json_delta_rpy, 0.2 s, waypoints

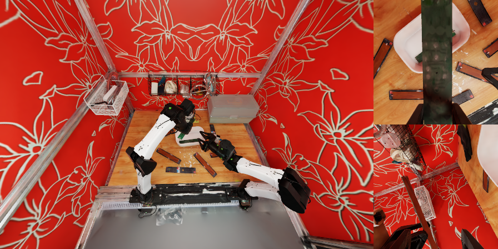R 294 -41 237, 74 66 -8, -29 22 -93, 54. L 310 57 281, 30 -18 -94, -51 -86 0, 30. Camera -106 68 851, 63 -3 -78, -3 -100 2

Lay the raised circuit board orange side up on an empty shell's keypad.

{"right": {"position": {"x": -0.1, "y": -0.2, "z": -0.6}, "rotation": {"roll": -0.1, "pitch": 0.1, "yaw": 0.1}}, "left": {"position": {"x": -1.2, "y": -2.1, "z": -0.8}, "rotation": {"roll": -5.7, "pitch": 4.0, "yaw": 1.8}, "grip": 0.20}}
